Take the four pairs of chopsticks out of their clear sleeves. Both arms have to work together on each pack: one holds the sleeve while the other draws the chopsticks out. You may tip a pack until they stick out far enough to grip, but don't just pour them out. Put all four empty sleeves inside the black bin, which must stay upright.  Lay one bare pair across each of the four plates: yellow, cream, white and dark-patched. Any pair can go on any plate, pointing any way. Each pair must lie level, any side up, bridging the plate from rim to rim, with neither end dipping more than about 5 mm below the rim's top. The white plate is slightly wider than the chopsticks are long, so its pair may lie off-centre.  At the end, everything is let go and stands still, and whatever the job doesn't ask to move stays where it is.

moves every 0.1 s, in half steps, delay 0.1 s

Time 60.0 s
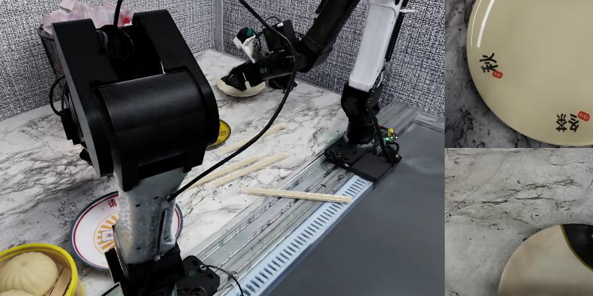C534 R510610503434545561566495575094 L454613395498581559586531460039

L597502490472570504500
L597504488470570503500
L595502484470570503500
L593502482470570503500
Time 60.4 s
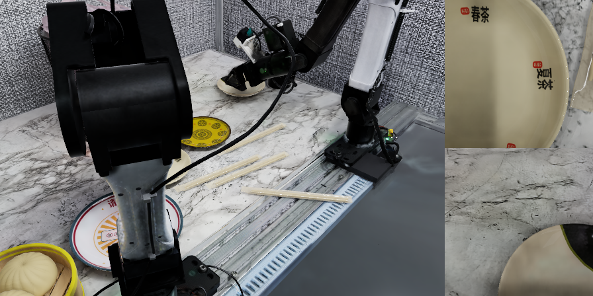C534 R510610503434545561566495575094 L467613396513588545565527429039

L592500481470570503500
L591500478470570503500
L591500476468570503500
L589500474468568503500
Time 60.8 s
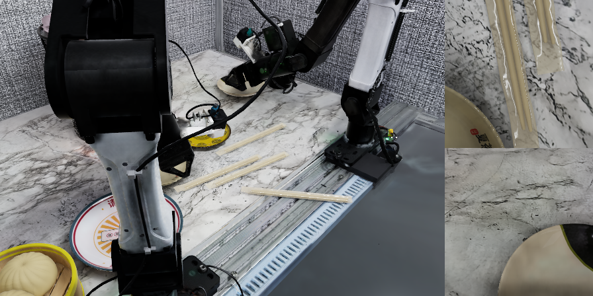C534 R510610503434545561566495575094 L481614396523594526533518407039

L588500473466568505500
L580500477469560504500
L573500480474554505500
L555500486480538503500
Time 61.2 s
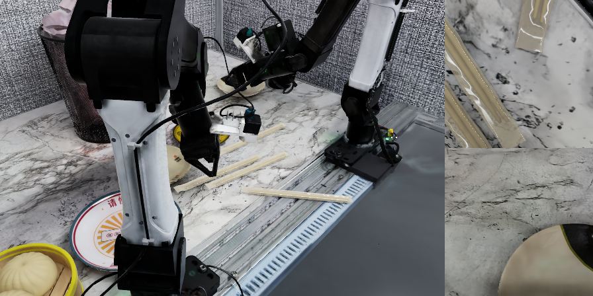C534 R510610503434545561566495575094 L495614396526596506498507400039

L542498494486526502500
L520498493489514502500
L507498490492506501500
L501498486492502501500
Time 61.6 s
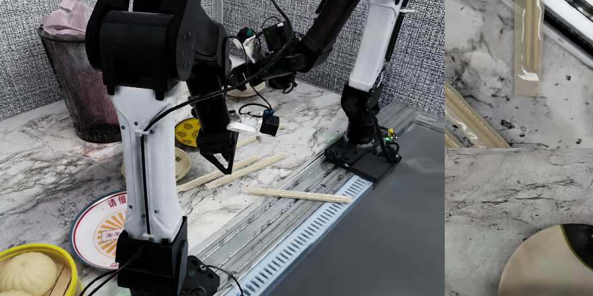C534 R510610503434545561566495575094 L502614398525597500484504401039

L499498484492502501500
L499500484492502501500
L499498484492502501500
L500498487493500500500
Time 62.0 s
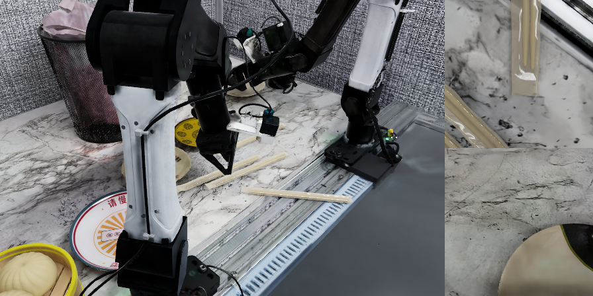C534 R510610503434545561566495575094 L501614397525597498484503401039

L500498493
L502500497
hold
hold
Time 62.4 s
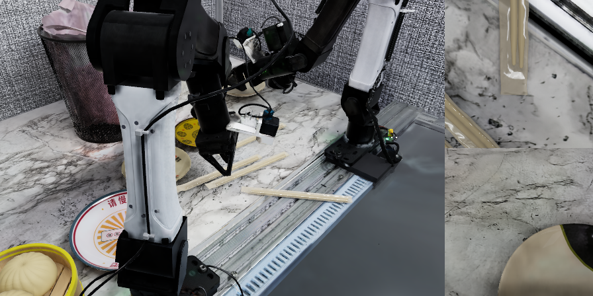C534 R510610503434545561566495575094 L501613396524597496484500401039

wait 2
L508500499
L514502498
L518502499
L518504499
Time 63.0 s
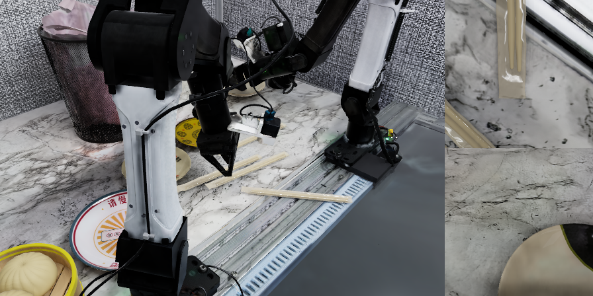C534 R510610503434545561566495575094 L502614396524597495483500401039

L519506502
L518506503
L519506502
L519508502
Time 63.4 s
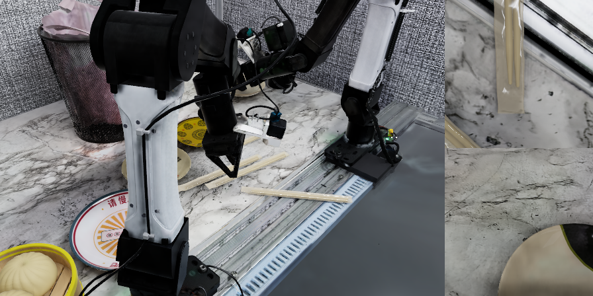C534 R510610503434545561566495575094 L505614395524597495482499402039

L517508500
L517510500
L518510499
L517512498
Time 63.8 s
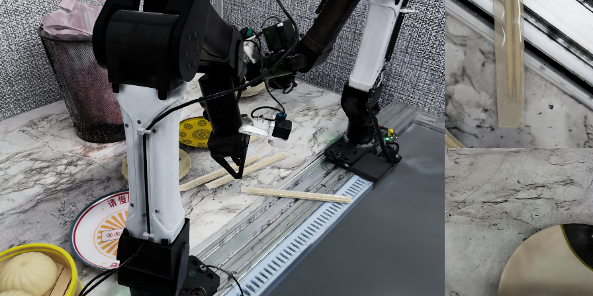C534 R510610503434545561566495575094 L507614395524597495482499402039

L517514498
L515516496
L514516495
L514518495
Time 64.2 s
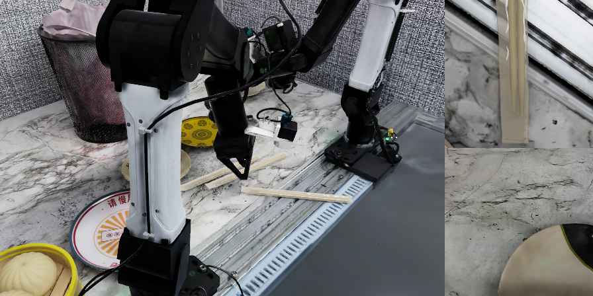C534 R510610503434545561566495575094 L510615395525597496482500402039

L512520494
L510522493
L510522493497498500500
L510524493
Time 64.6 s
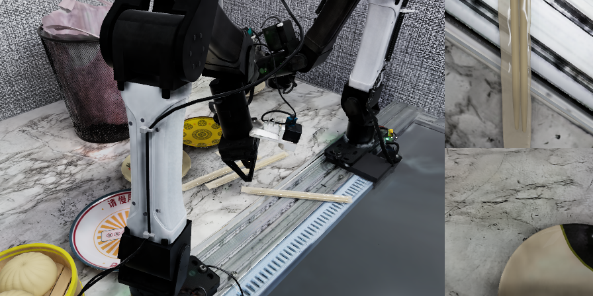C534 R510610503434545561566495575094 L512616395525597496482500402039

L510522493
L508524493
L505526494
L505526494
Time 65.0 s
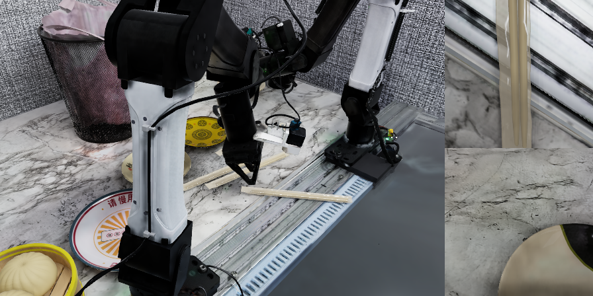C534 R510610503434545561566495575094 L514618395525597495481500402039

L502528494
L502526497
L501526496
L501526496
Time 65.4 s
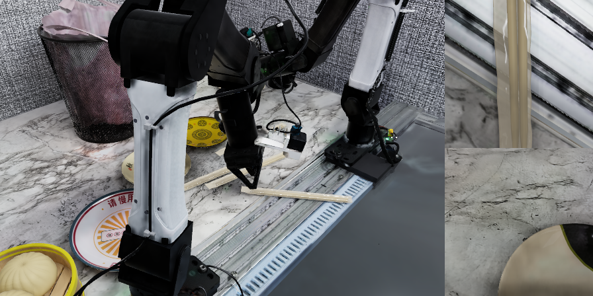C534 R510610503434545561566495575094 L514621395524597495482499402039

L499528494
L499528494
L499528494
L498528496
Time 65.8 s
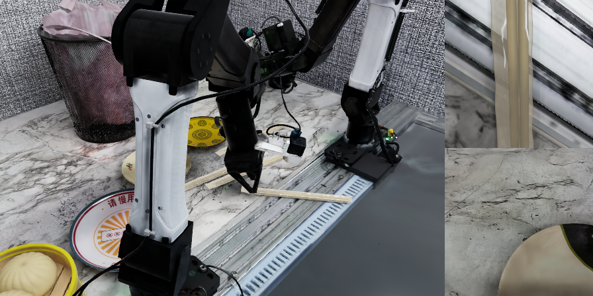C534 R510610503434545561566495575094 L514623395524597495482499402039

L498526496
L499526494
L499528494
L498526496
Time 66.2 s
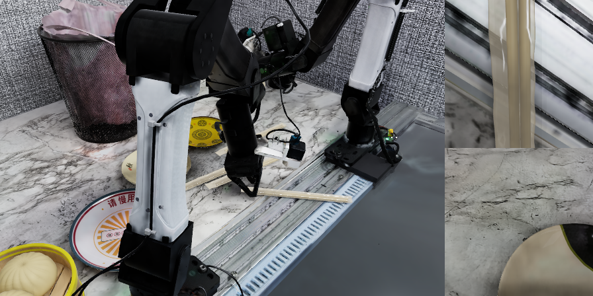C534 R510610503434545561566495575094 L515626395525597495482499402039

L496528495
L496528495
L500500500500500500500
hold
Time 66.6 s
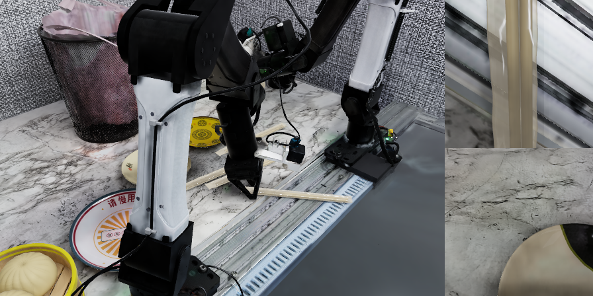C534 R510610503434545561566495575094 L515627395525597495482499402038

L500498500
hold
L500500503501500498471
L500500500500500500471
L500500500500500500486
hold
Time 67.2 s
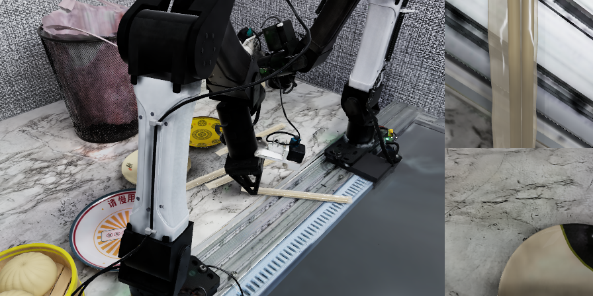C534 R510610503434545561566495575094 L515627395525597495482500402014

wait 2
L497500498499498502505
L495502494
L480490483494496511500
L466480472490494520500
L437444468490496543500
L413412470494500561500
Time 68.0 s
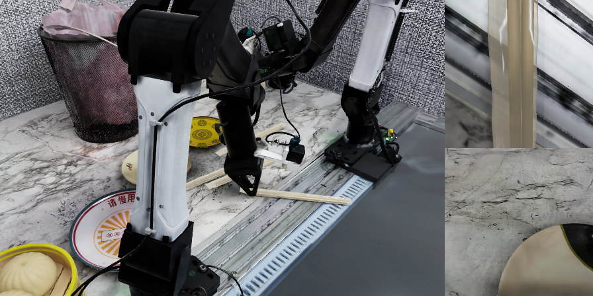C534 R510610503434545561566495575094 L513626393521597492483495402014

L400380487504502571500
L394368498511504576500
L403382510514504565500
L414402515516504555500
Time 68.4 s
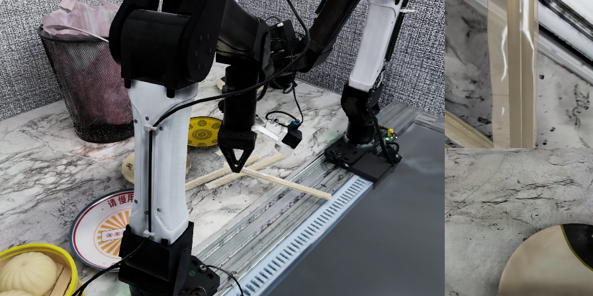C534 R510610503434545561566495575094 L504610395494600496482495402014

L432438517514502535500
L450460517513500520500
R499508494498496496500 L478482519512502501500
R500516487496492492500 L498494523514502488500
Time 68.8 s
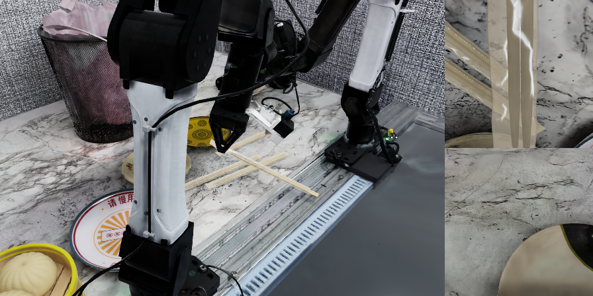C534 R510610503434545560566495575094 L498602398480598501481497402014

R502526474493478482460 L515516526514506471500
R503530462490462473460 L525538526511508456500
R504520451490446467460 L519558514504508448500
R504500445491436466479 L518564513502506444500
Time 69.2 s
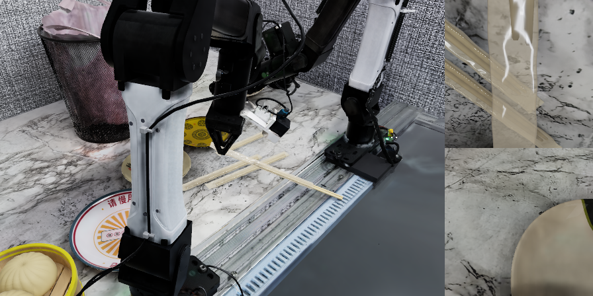C534 R512615499434555551558493581050 L498607400492600503480501402014

R500478437494430468488 L504556501498498449500
R502476424494428468500 L496544492496490452500
R508484409492428467500 L475518484493476462500
R511488398492428467500 L460498477492464471500
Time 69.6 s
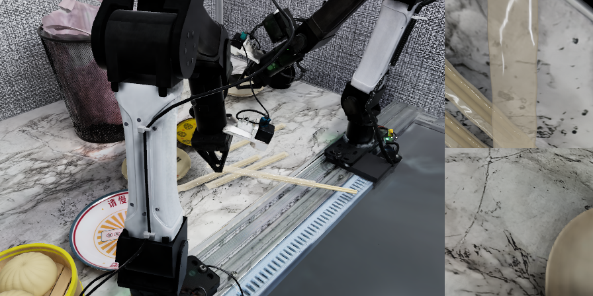C534 R511611493431566530530488595034 L496617399515599498485500401014

R514488391492428467500 L443474482497452480500
R514484388492428467500 L432460487501444486500
R513482382492426467500 L422468487503436492500
R515478384493428470500 L416484485502430497500
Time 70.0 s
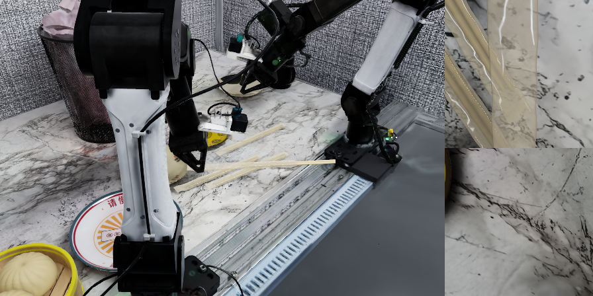C534 R512609481437577508497488599034 L486614398524597503509500400014

R521478386491428468500 L414498478500428497500
R522478387491430468500 L414500481501430498500
R523476390490430470500 L416496485503434500500
R523482390488432469500 L422496487504438501500
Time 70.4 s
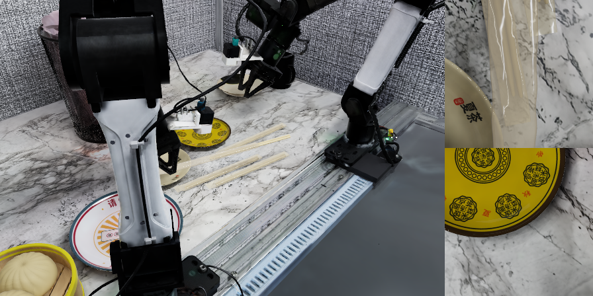C534 R512605466450586488462491592034 L472613394523597509544498410014

R519484402490438470500 L434496488504448501500
R512482411490444473500 L441498488503456502500
R501482436493460482500 L457498490503470502500
R494484455494472491500 L470498490503480502500
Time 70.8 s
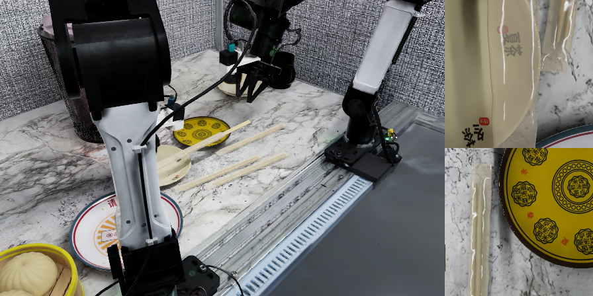C534 R511603453466590473435499576034 L462613393521597515565498424014

R500490473496484495500 L482498491502488504500
R503492482495490496500 L489498494502492504500
R507492488497494498500 L494498495502494504500
R507492488497494498500 L494498495502494504500
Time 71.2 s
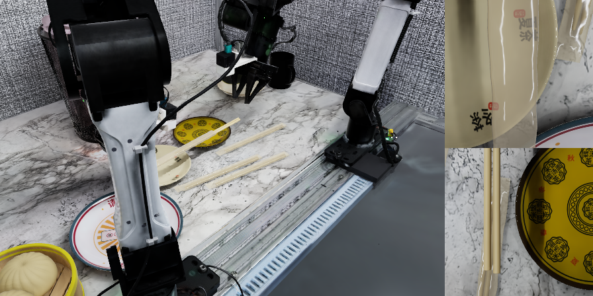C534 R510602450469591471430500572034 L460613392520597516569498428014

R506492489497496498500 L494498495502496504500
R506492489497496498500 L494498495502496504500
R503492490 L492498497
R502494491 L492500497
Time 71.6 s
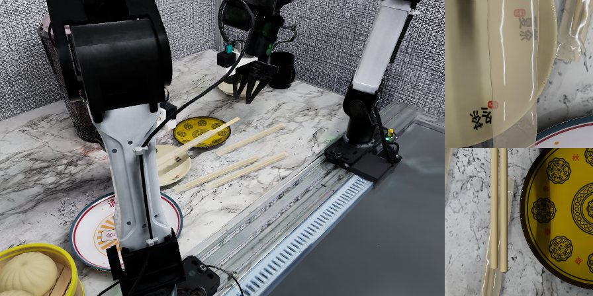C534 R510602449471591470430501571034 L460613392520597517570498428014

R500496493 L494502498
R501498496 L497502498
hold
hold
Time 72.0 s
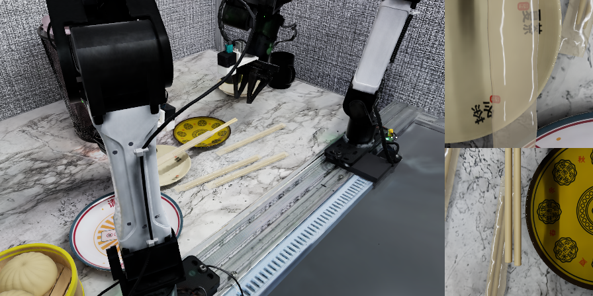C534 R510601448472591469429502570034 L460613392518597517570499429014

hold
hold
hold
R480502497502506504500
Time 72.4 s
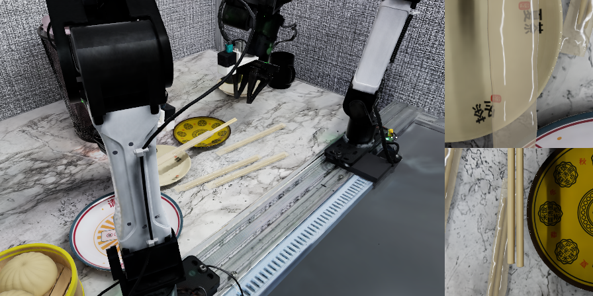C534 R510601448471591469429502570034 L459613392518597517571499429014

R462506494504510508500
R453526482504510508500
R452546477504510508500
R475566484503508500500
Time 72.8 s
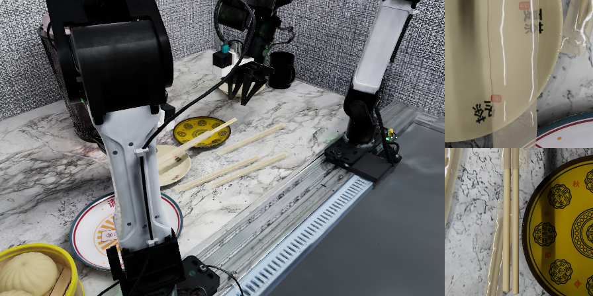C534 R506601445468589469428499570034 L459613392518597517571499429014

R496574492502506494500
R509562504503506490500
R516552505503506490500
R514538505504506491500
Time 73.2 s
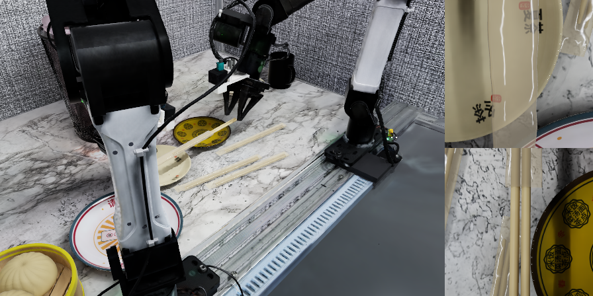C534 R505609441470589467428501569034 L459613392518597517571499429014

R512530507503506492500
R508524509505506494500
R508522509505506494500
R510522507505506494500
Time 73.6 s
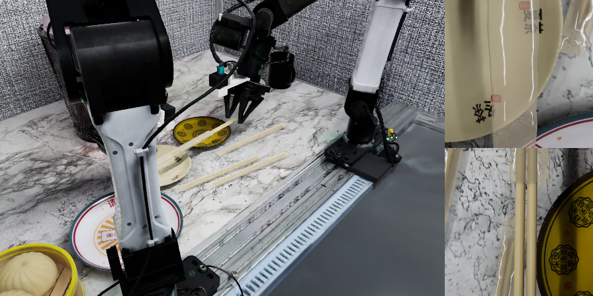C534 R505611441470590467428501569034 L459613392518597517571499429014

R510522507503506492500
R508520506502506494500
R505512506
R502506504
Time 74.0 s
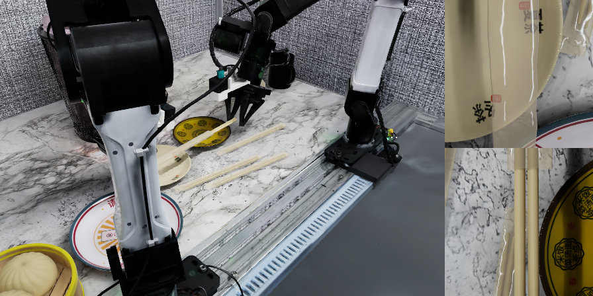C534 R506613442472591469429503571034 L459613392518597517571499429014

hold
hold
hold
R503500500500498500466
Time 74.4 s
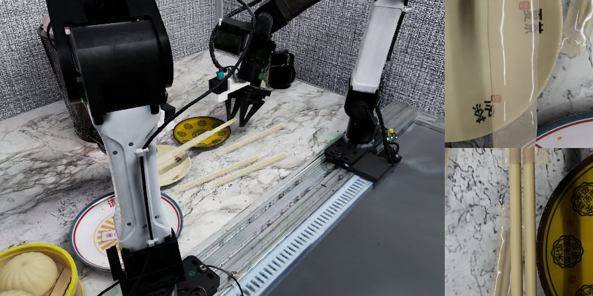C534 R506614442472591470430502571034 L459613392518597517571499429014

R503500500500498500466
R510498503500494500487 L498500496500502500500
R518500506500492500492 L496500492500504500500
R532500514500490500492 L489500484500506500500
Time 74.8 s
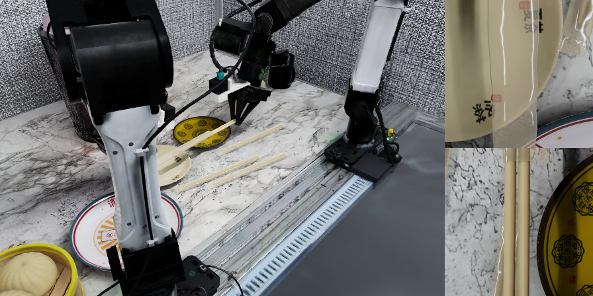C534 R506614442472591469430502571009 L459613391518597517570500429014

R542498521498488499492 L486500479500506500500
R555494534500488500492 L479498472501506498500
R563492540500488500492 L476498469501508498500
R564492538500490500492 L476498469501506498500
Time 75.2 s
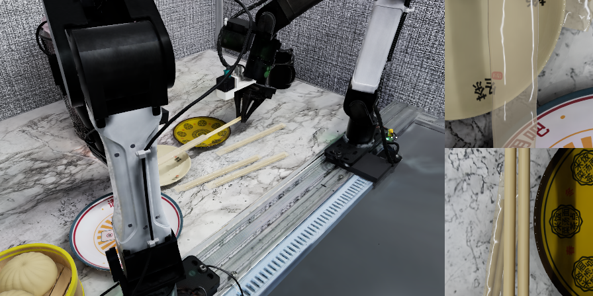C534 R511614448472591469429502570009 L455613388517597517570500429014

R556490535500492500492 L480500473
R541490526497496500492 L487500478500502497500
R530490520497500500492 L491500486500498497500
R520490507 L500500490
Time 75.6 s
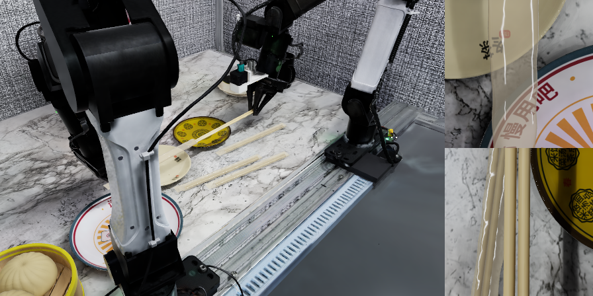C534 R518614455472591471430502571009 L450613385516597518571502429014

R512490497 L505500494
R509490492 L506500495
R506490492 L507500498
R506490492 L507500498
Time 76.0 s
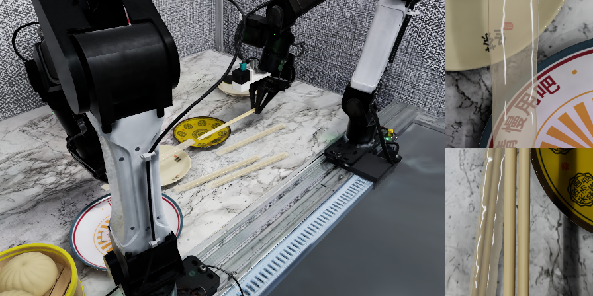C534 R519614457472591471430502572009 L450613384516597519571502430014

R503490492 L507500498
R502492494 L506500499
R501496496 L504500501
hold
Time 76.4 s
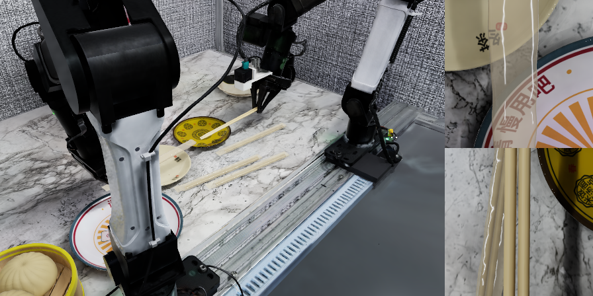C534 R520613456472591470429502571009 L450613383517597518571501430014

hold
hold
hold
hold
